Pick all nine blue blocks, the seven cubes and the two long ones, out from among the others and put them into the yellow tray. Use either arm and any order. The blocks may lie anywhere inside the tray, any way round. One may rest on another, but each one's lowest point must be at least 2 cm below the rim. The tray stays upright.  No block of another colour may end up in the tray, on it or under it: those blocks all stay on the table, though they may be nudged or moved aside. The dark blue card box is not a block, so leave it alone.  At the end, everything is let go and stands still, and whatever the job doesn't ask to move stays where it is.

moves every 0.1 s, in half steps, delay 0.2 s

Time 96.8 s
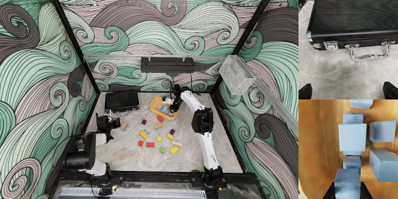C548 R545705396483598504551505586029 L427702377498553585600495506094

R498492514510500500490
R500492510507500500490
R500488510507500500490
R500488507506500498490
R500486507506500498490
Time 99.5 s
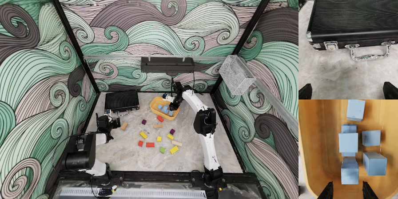C548 R544695398477596514551500586038 L427702377498553585600495506094

R523498501505496516500
R508512504503494510500
R501510504503494508500
R499502506505496506500
R500500507505498506500
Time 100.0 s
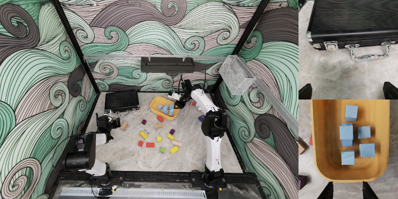C548 R549687396467593518552502585038 L427702377498553585600495506094

R504502505
R504502505
R504504505
R502502503
hold
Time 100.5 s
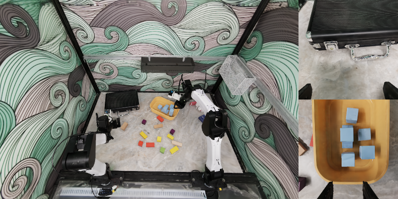C548 R549687396465592519551502586038 L427702377498553585600495506094

hold
hold
hold
hold
hold
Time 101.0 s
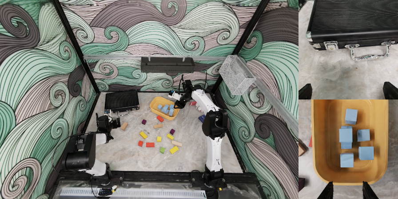C548 R549687397464591520551502586038 L427702377498553585600495506094

hold
hold
hold
hold
hold
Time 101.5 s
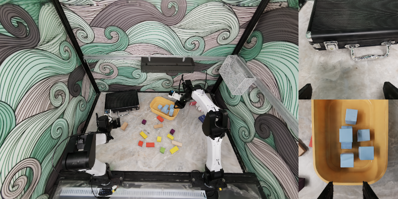C548 R549687397464591520551502586038 L427702377498553585600495506094

hold
hold
hold
hold
hold
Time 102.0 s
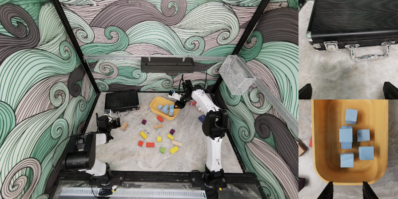C548 R549687397464591520551502586038 L427702377498553585600495506094

done
